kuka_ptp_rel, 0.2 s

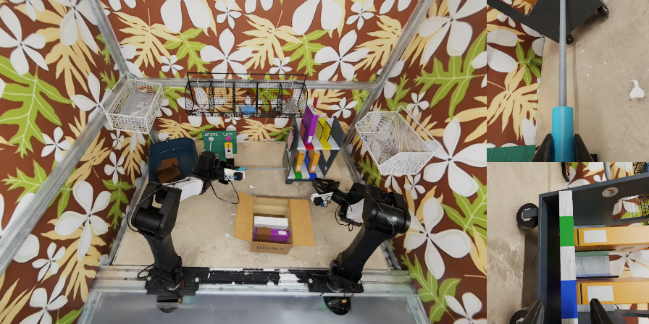R joints -22 110 32 60 -59 -96, 398 -306 85, 76 62 -18, 25 -3 97, 37. L joints -16 104 58 17 35 75, 435 74 132, 51 -75 -42, -64 -2 -76, 17. Camera -130 44 880, 63 0 -77, 1 -100 1

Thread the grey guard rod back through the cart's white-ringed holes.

R: PTP_REL {A1 0.22, A2 1.22, A3 0.52, A4 0.92, A5 -0.12, A6 0.44}
R: GRIP(38.3)
L: GRIP(0.0)
